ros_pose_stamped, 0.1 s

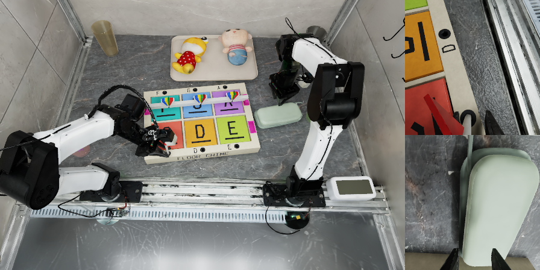R 344 -278 85, -10 -4 -99, -93 -36 11, 33. L 128 128 74, -14 -67 -73, -98 18 2, 23. Camera -197 -1 840, 45 1 -89, 2 -100 1
right_pose: {position: {x: 0.3444, y: -0.2777, z: 0.0854}, orientation: {x: 0.824, y: -0.564, z: -0.031, w: 0.044}}
right_gripper: {position: 0.0332}
left_pose: {position: {x: 0.1275, y: 0.1278, z: 0.0740}, orientation: {x: 0.600, y: -0.711, z: 0.228, w: 0.288}}
left_gripper: {position: 0.0232}

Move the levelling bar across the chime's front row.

right_pose: {position: {x: 0.3426, y: -0.2496, z: 0.1186}, orientation: {x: 0.917, y: -0.398, z: -0.010, w: 0.025}}
right_gripper: {position: 0.0340}
left_pose: {position: {x: 0.1327, y: 0.1402, z: 0.0825}, orientation: {x: 0.596, y: -0.712, z: 0.237, w: 0.284}}
left_gripper: {position: 0.0237}
